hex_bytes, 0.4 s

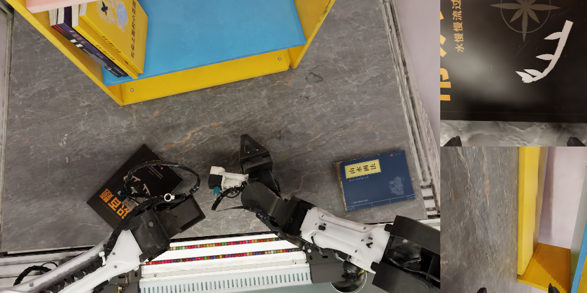R 62 680 131, -28 37 89, -10 -93 36, 45. L -155 731 -42, -16 98 13, 67 1 75, 79. Camera 756, 0 98 18, 100 0 0

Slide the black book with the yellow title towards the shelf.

80080080080080080083E8577F284A7F07F4852265
